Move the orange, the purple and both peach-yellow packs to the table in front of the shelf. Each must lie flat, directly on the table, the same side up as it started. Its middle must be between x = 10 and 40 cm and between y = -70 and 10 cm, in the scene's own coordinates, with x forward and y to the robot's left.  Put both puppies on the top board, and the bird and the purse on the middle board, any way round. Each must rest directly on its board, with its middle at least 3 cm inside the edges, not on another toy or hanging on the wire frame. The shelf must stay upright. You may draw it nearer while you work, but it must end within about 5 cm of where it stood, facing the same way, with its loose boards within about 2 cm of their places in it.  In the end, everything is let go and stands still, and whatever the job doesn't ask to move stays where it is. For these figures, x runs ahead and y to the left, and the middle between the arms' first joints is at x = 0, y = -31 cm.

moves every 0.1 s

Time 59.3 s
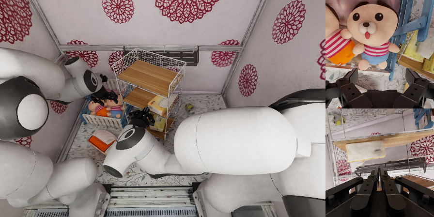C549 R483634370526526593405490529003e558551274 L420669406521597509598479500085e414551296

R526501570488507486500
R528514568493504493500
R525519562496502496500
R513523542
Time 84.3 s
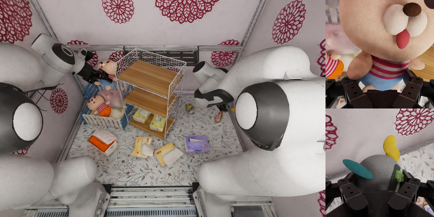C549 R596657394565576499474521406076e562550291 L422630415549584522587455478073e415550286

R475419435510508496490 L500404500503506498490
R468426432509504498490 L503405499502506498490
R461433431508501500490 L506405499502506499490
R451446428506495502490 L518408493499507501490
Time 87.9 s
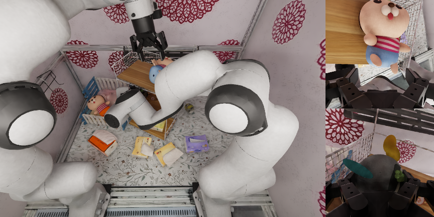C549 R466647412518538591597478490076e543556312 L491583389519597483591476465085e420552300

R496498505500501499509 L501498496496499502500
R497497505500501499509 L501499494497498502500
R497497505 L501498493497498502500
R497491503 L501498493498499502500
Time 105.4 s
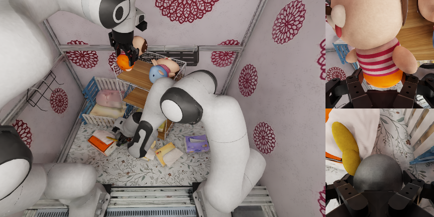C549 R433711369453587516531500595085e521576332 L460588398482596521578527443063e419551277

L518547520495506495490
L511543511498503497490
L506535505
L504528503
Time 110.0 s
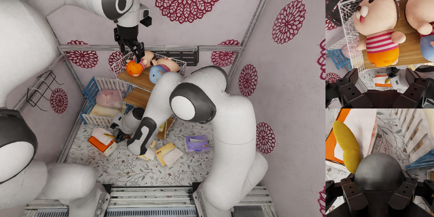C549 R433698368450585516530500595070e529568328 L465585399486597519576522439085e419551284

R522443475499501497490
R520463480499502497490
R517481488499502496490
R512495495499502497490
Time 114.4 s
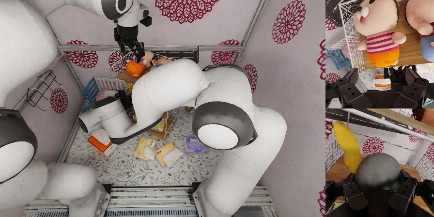C549 R472640398552533579585468458069e533557307 L465585400487597519576522439085e419551284

R530519543496497499490
R519524523495496498490
R509528509495496498490
R502526499495496498490
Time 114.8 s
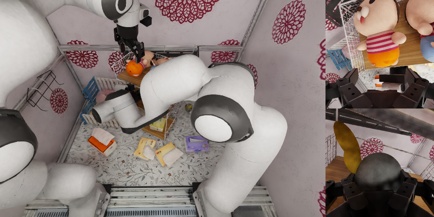C549 R479643408552533579585468458069e535557310 L465585400487597519576522439085e419551284

R499523495496496498490
R498519496496497499516
R498516496496497500516
R497515495496497500516
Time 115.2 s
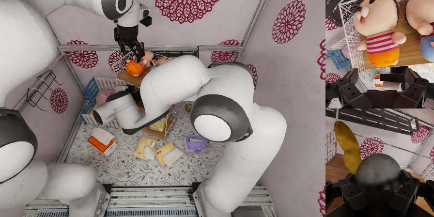C549 R479644408552533579585467459075e535558310 L465585400487597519576522439085e419551284

R496514494496497500510
R493510489496497500500
R490507483496497500500
R486504477496498500500
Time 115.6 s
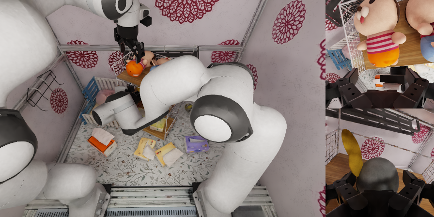C549 R478644407550533580585467460085e535557310 L465585400487597519576522439085e419551284

R485501472496498500500
R487500471496499499500
R490501473496500499500
R495504480496501499500
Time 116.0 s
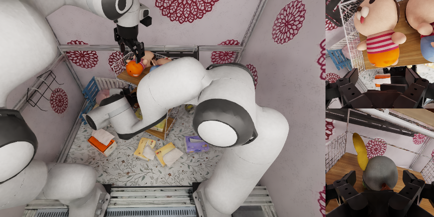C549 R473641401548532581586468461085e535557308 L465585400487597519576522439085e419551284

R499507486495501499500
R501509490495502499500
R502510492495502499500
R502510492495501499500
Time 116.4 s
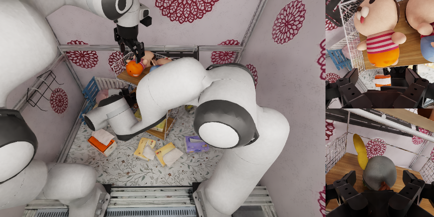C549 R473641400549532581586468461085e535557307 L465585400487597519576522439085e419551284

R501511492495501499500
R500510493496500499500
R499508495496500498500
R499506497497499498500
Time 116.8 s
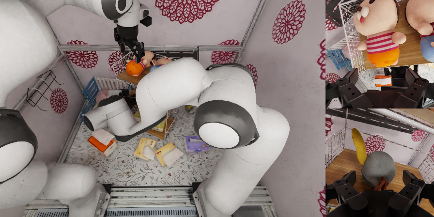C549 R473642399550535579586467461085e535557307 L465585400487597519576522439085e419551284

R500504499
R500503501
R500503501
R500502501
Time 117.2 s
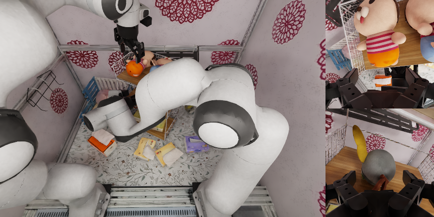C549 R473643398550536579585465462085e534557307 L466585400487597519576522439085e419551284

hold
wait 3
R490492486
R481485471
R479479448498503503500
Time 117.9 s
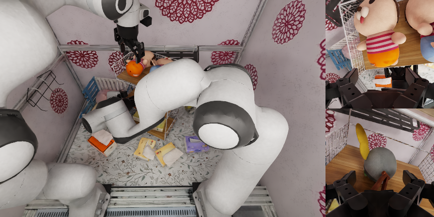C549 R470643395549537579586465463085e534557306 L466585400487597519576522439085e419551284

R482473430495506504500
R507478421488513509500
R530486420482518512500
R552493425479521513500
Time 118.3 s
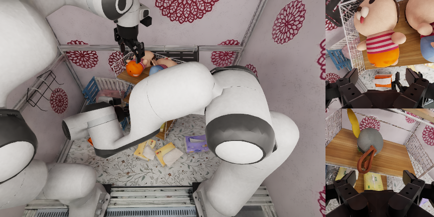C549 R469641371554552566584468457085e538554298 L466585400487597519576522439085e419551284

R566498430479522513500
R578506439483520508500
R585514447487517504500
R591524465495512495500
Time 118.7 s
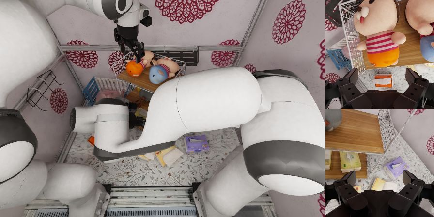C549 R488643353561567543576464446085e550550287 L466585400487597519576522439085e419551284

R594533478501508489500
R594539494507503481500
R592543504511500477500
R588542512514498474500
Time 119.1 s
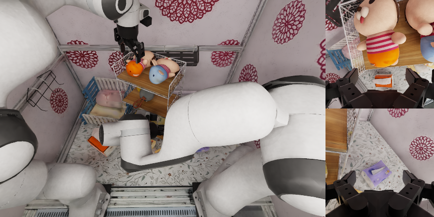C549 R515653350574552542566452442085e554550283 L466585400487597519576522439085e419551284

R584541514516497473500
R578542517515496474500
R575542519515495474500
R571543527514494477500
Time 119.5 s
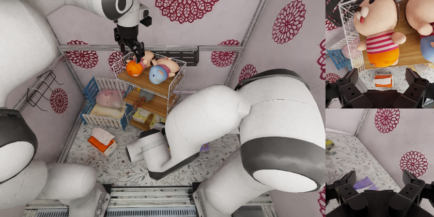C549 R539665355582526551556444439085e548551291 L466585400487597519576522439085e419551284

R569544533513492480500
R562547546511490488500
R557548557509488495500
R541546569504485508500
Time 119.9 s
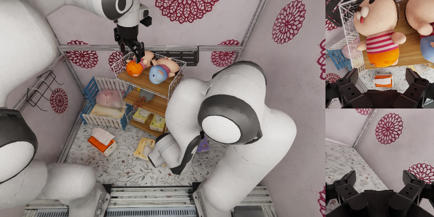C549 R557677368578511562556442440085e540556309 L466585400487597519576522439085e419551284

R527545576500483519500
R511535577496482527500
R499523575494482531500
R489513572492483534500
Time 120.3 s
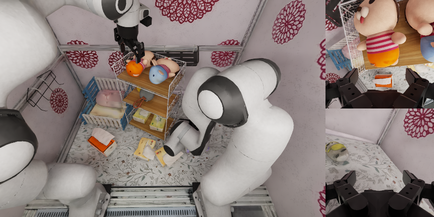C549 R561690388562529572575453454085e546557317 L466585400487597519576522439085e419551284

R483505571492483535500
R481502570492484535500
R481504569491484534500
R484506560491486529500
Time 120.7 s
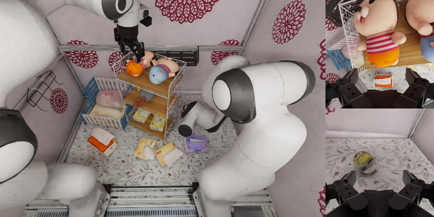C549 R555692411530556577596483476085e556555316 L466585400487597519576522439085e419551284

R486510553492489525500
R490512536494494517500
R491514522496497510500
R493513512498499506500
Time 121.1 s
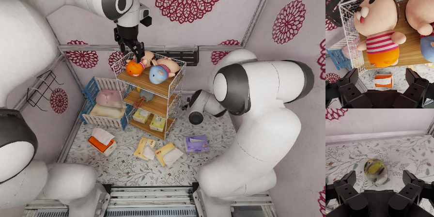C549 R553692420515563576599496483085e559556320 L466585400487597519576522439085e419551284

R494510507499499504500
R495506505499500503500
R495504506
R496502505
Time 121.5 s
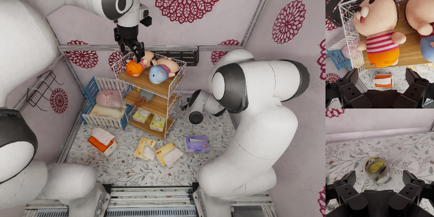C549 R552695421514565575599498483085e559557323 L466585400487597519576522439085e419551284

R497502504
R498501502
hold
hold
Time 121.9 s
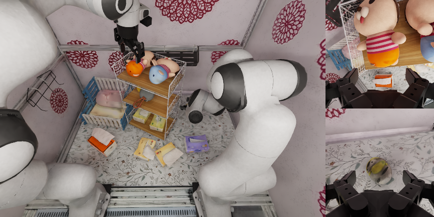C549 R552695422513565575599499483085e559558324 L466585400487597519576522439085e419551284

hold
hold
R503508515
R505516531
R507527541
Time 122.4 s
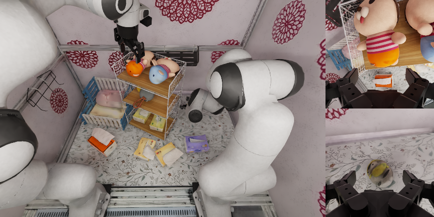C549 R552695424513564575599500484085e558559325 L466585400487597519576522439085e419551284

R509536545
R508544535
R506547524
R503543515
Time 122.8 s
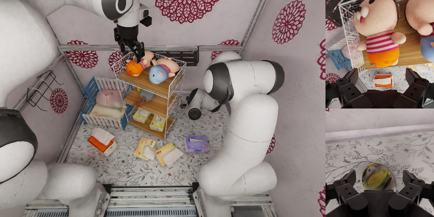C549 R554707434513566574599499484085e559567339 L466585400487597519576522439085e419551284

R502536510
R501521508e507515517
R502509507e508508509
R503500507503500499460
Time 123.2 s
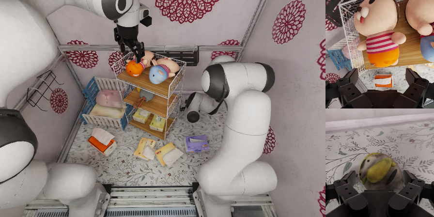C549 R553715435512567573599500484083e559572345 L466585400487597519576522439085e419551284

R505495506503500499460
R505494505503500498460
R504495504503500498460
R503495503502500498460
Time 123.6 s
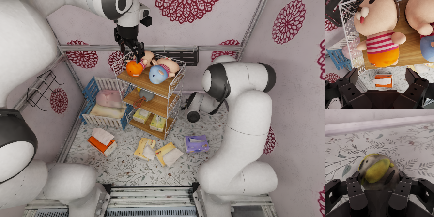C549 R554715436512566575599501483057e560573345 L466585400487597519576522439085e419551284

R502496501501499498460
R504485498501499498460
R506473495500499499460
R511459490e511473469
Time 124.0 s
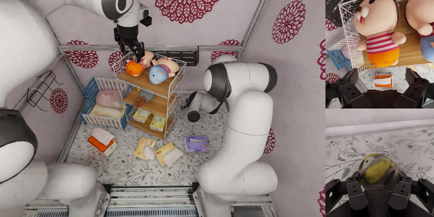C549 R555712437513564576599500484057e561571343 L466585400487597519576522439085e419551284

R515449482e513466458
R518448477
R519450474
R512465477
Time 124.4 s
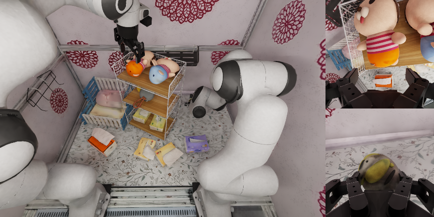C549 R560699435513564576599500483057e564565335 L466585400487597519576522439085e419551284

R505478481
R500490485
R498497488
R498499489
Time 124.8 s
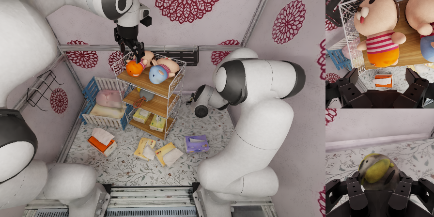C549 R561696433513564576599500484057e564562331 L466585400487597519576522439085e419551284

R498498491
R499497492
R499496495
R500496497
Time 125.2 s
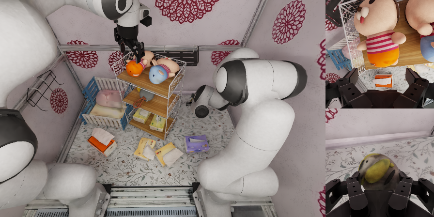C549 R560696431512565575599500484057e564561330 L466585400487597519576522439085e419551284

R500498499
hold
hold
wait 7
R497500486503504496490
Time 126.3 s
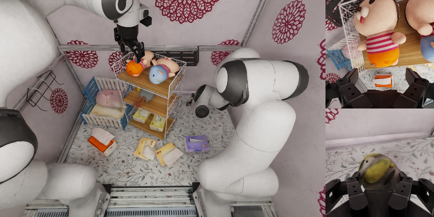C549 R560695431512565575599500484057e564561329 L466585400487597519576522439085e419551284

R494499471506507493490
R489495449511512489490
R486490431514514485490
R485483418517516483490
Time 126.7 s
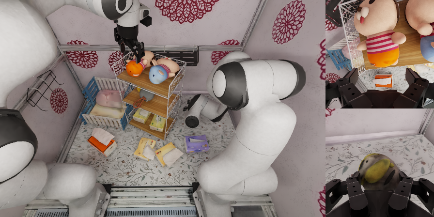C549 R557697419527557578596492473057e559559325 L466585400487597519576522439085e419551284

R485479411518516481490
R487476408519517480490
R488476408519517479490
R484474410517517482490
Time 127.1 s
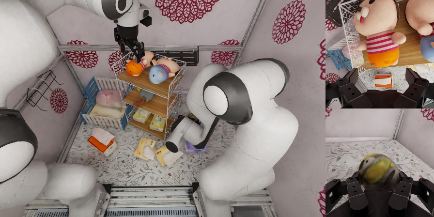C549 R551693392551537578586479454057e548556317 L466585400487597519576522439085e419551284

R479475413515516485490
R472474419511514491490
R466473423507513495490
R460467431500511502490
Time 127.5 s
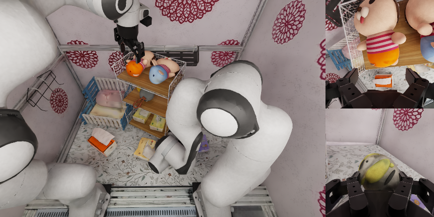C549 R544687369563526573577474442057e539557311 L466585400487597519576522439085e419551284

R453460439495510508490
R448451453490507514490
R445446463486503519490
R444441471484501524490
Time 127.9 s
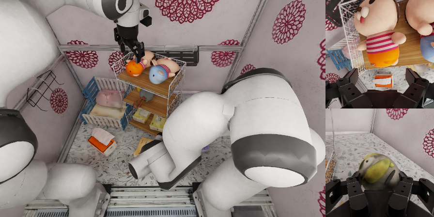C549 R529679351568539562573474437057e545551291 L466585400487597519576522439085e419551284

R444439474483499526490
R440439487488501526490
R435441498492503525490
R434449519502507518490
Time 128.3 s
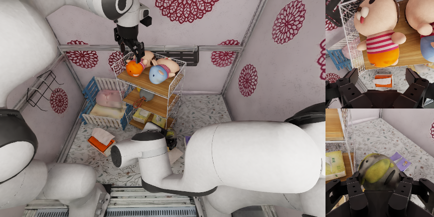C549 R508659345553563556578488439057e563552268 L466585400487597519576522439085e419551284

R434459535509512511490
R438469551517517504490
R439477562523521499490
R450489568522521497490
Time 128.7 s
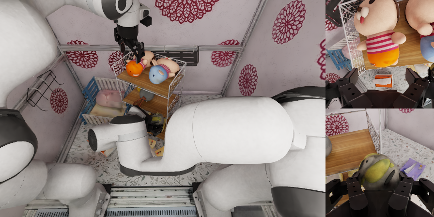C549 R494645357554558561573502432057e556551275 L466585400487597519576522439085e419551284

R460498571520520498490
R491508568514515499490
R517512564509511500490
R533511553505507501490
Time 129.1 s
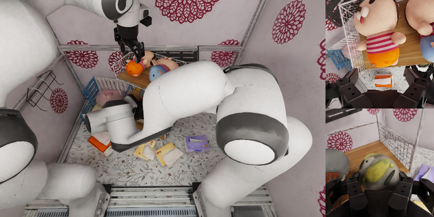C549 R491646379565547560563511423057e542553299 L466585400487597519576522439085e419551284

R538506543504505501490
R527509528504502502490
R518513515504500501490
R509511505503499501490
